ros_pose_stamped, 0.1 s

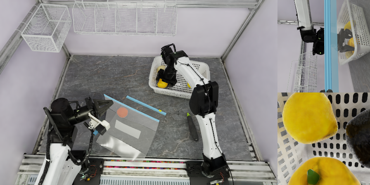R 459 -101 71, 4 21 -98, -26 -94 -21, 61. L 217 160 266, 49 -87 -8, -9 4 -99, 3. Camera -87 29 845, 53 1 -85, 3 -100 0
right_pose: {position: {x: 0.4593, y: -0.1007, z: 0.0711}, orientation: {x: -0.986, y: 0.130, z: -0.008, w: 0.105}}
right_gripper: {position: 0.0612}
left_pose: {position: {x: 0.2170, y: 0.1601, z: 0.2657}, orientation: {x: -0.210, y: 0.704, z: -0.661, w: 0.152}}
left_gripper: {position: 0.0028}

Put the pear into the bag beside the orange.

right_pose: {position: {x: 0.4547, y: -0.1034, z: 0.1546}, orientation: {x: -0.985, y: 0.085, z: -0.056, w: 0.136}}
right_gripper: {position: 0.0557}
left_gripper: {position: 0.0000}
